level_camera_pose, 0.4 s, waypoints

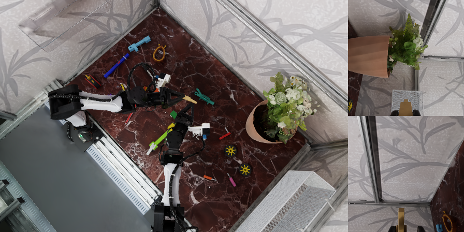R 72 925 241, 42 6 90, 4 100 -9, 17. L 32 925 286, 100 -2 9, -3 -100 7, 11. Camera 1166, 0 98 21, 100 0 0
R518731310542506590504600491017 L508731321600498509497400507011

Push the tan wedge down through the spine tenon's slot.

R516734301536510593510598486017 L508730321599503510503400504000
